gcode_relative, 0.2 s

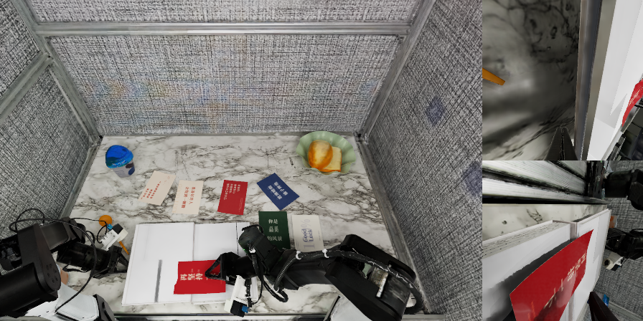R 134 23 61, -5 84 -54, -1 54 84, 55. L 163 284 34, 0 -66 -75, 3 -75 66, 0. Camera -124 -53 888, 64 0 -77, 0 -100 0

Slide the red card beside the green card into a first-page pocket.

T1 G91 G1 X1.5 Y2.2 Z0.8 A-7.8 B0.4 C-1.4 S63.9
T2 G91 G1 X0.5 Y0.4 Z-0.6 A0.1 B-0.1 C-0.3 S0.0
